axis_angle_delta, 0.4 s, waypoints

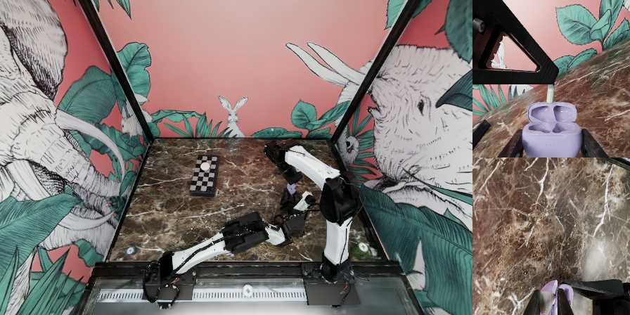R 354 -216 146, 12 -51 -85, -93 -35 8, 14. L 316 -200 94, 100 -2 7, 2 -86 -50, 49. Camera -121 62 880, 63 -1 -77, -1 -100 1

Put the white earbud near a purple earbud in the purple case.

right position: -0.6 -0.2 1.3; rotation: -0.30 -0.89 -0.36 5.4; gripper: 1.0
left position: 0.9 0.3 -0.6; rotation: 0.90 0.04 0.44 4.2; gripper: 0.7
